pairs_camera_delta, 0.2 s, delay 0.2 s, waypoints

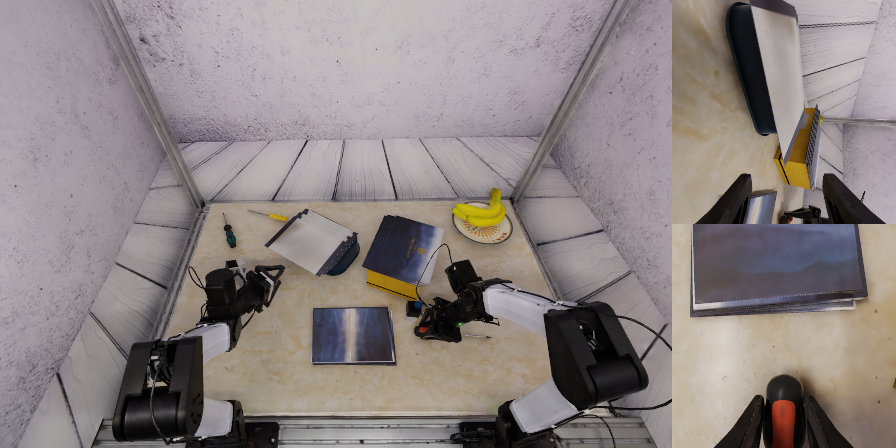R 235 281 884, -49 56 67, 7 -74 67, 30. L -155 140 894, 57 -36 74, 27 -77 -58, 49. Camera 880, -2 -66 -75

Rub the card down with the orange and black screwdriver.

R: position x=+0 y=-1 z=-1 rotation rx=+0.0 ry=-0.3 rz=+0.2 grip=-30 | L: position x=-18 y=-17 z=-2 rotation rx=+0.8 ry=+3.7 rz=-9.1 grip=+1
